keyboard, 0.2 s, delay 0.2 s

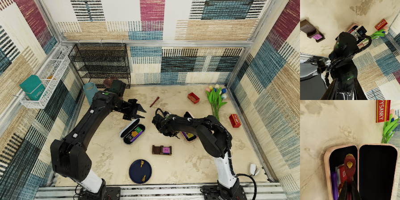R 189 834 474, 57 63 52, 61 -76 25, 7. L -39 632 422, 73 67 10, 26 -41 87, 25. Camera 875, -1 77 63, 100 1 0

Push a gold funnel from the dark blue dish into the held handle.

R> d1 f1 s1 x7
